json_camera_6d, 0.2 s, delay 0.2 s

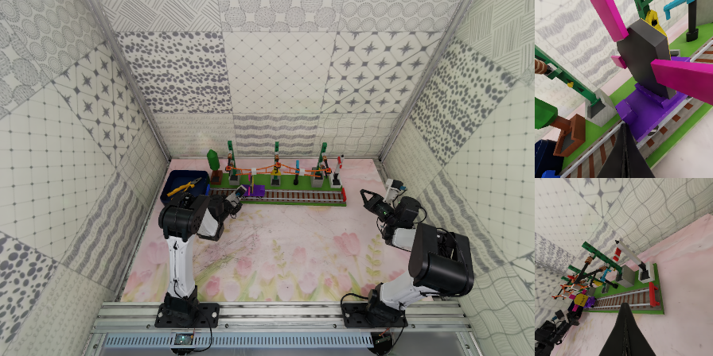R 381 57 892, -38 -58 72, 71 32 64, 0. L -135 68 1024, 37 -54 76, 74 66 10, 0. Camera 878, 0 -64 -76
{"right": {"position": [0.381, 0.057, 0.892], "rotation": [0.596, -0.749, -0.290, 0.705, 0.315, 0.635], "gripper": 0.000}, "left": {"position": [-0.135, 0.068, 1.024], "rotation": [0.554, -0.524, -0.647, 0.744, 0.660, 0.103], "gripper": 0.000}}

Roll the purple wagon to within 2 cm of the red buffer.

{"right": {"position": [0.381, 0.056, 0.892], "rotation": [0.596, -0.749, -0.291, 0.706, 0.315, 0.634], "gripper": 0.000}, "left": {"position": [-0.068, 0.061, 1.030], "rotation": [0.561, -0.492, -0.666, 0.704, 0.706, 0.073], "gripper": 0.000}}
